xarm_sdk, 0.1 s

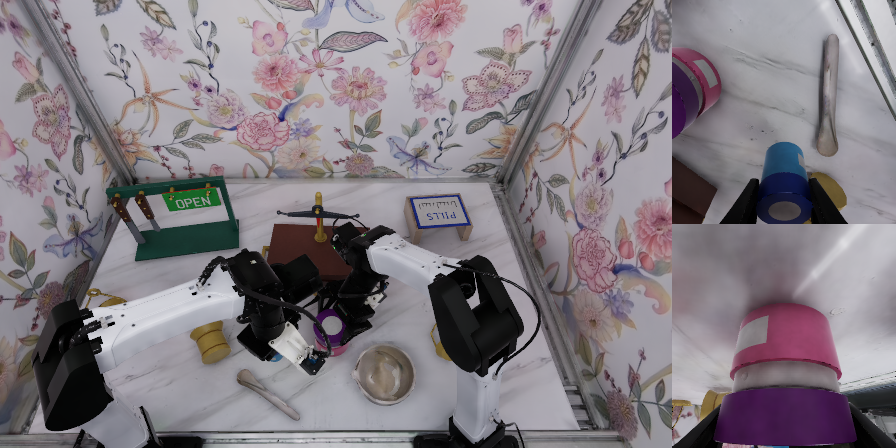R 237 -49 69, -29 42 -86, -82 -57 0, 79. L 168 63 125, 0 0 -100, -80 60 0, 35. Camera -144 -53 865, 64 0 -77, -1 -100 0
right.set_servo_cartesian([236.8, -48.8, 69.0, 179.8, 31.1, -55.5])
right.set_gripper_position(718)
left.set_servo_cartesian([167.5, 62.9, 125.3, -179.9, 0.2, -127.1])
left.set_gripper_position(317)

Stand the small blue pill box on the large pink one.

right.set_servo_cartesian([236.5, -48.8, 64.7, 180.1, 31.4, -54.9])
right.set_gripper_position(683)
left.set_servo_cartesian([167.5, 62.6, 125.5, -179.9, 0.2, -127.2])
left.set_gripper_position(287)
